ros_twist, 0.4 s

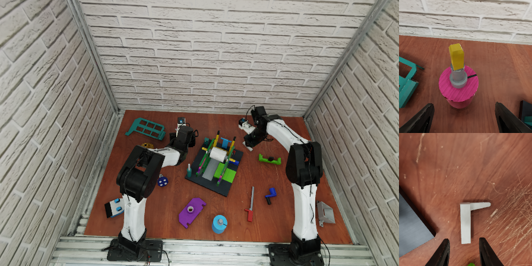R 499 -190 52, 23 9 -97, 60 -80 7, 37. L 509 160 89, 86 4 -51, 6 -100 3, 74. Camera -111 93 905, 61 -2 -79, 2 -100 4

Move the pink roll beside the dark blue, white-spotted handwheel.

right_twist: {linear: {x: 0.000, y: -0.002, z: 0.000}, angular: {x: 0.00, y: 0.00, z: 0.00}}
right_gripper: {position: 0.037}
left_twist: {linear: {x: 0.005, y: 0.001, z: -0.026}, angular: {x: 0.00, y: 0.01, z: 0.00}}
left_gripper: {position: 0.075}
